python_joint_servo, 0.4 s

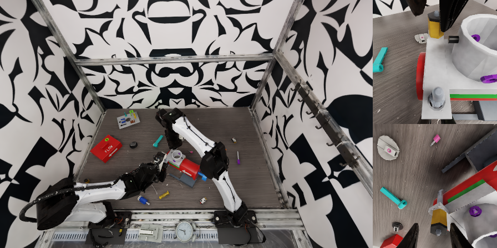R joints 43 128 134 -90 0 113, 329 -4 164, 7 6 -100, -94 -33 -8, 38. L joints -57 75 27 18 -21 -14, 244 40 101, 73 -45 -51, -52 -86 2, 10. Camera -133 -87 921, 62 1 -78, 0 -100 -2
right.servo_j([0.744, 2.237, 2.337, -1.576, 0.008, 1.969])
right.gripper.move(0.038)
left.servo_j([-0.994, 1.317, 0.469, 0.309, -0.374, -0.240])
left.gripper.move(0.010)

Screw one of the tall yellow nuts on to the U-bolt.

right.servo_j([0.746, 2.251, 2.324, -1.585, 0.016, 1.577])
left.gripper.move(0.000)
